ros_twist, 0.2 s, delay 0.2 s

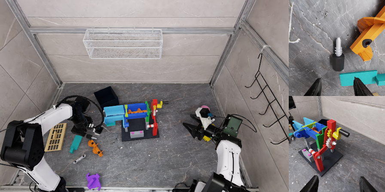R 287 -287 217, 65 72 -25, 74 -67 0, 60. L 302 252 64, 0 0 -100, -97 26 0, 49. Camera -115 -77 873, 65 1 -76, 1 -100 0

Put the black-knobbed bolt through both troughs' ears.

right_twist: {linear: {x: 0.000, y: 0.000, z: 0.000}, angular: {x: 0.00, y: 0.00, z: 0.00}}
right_gripper: {position: 0.060}
left_twist: {linear: {x: 0.001, y: 0.000, z: -0.046}, angular: {x: 0.00, y: 0.03, z: -0.01}}
left_gripper: {position: 0.048}
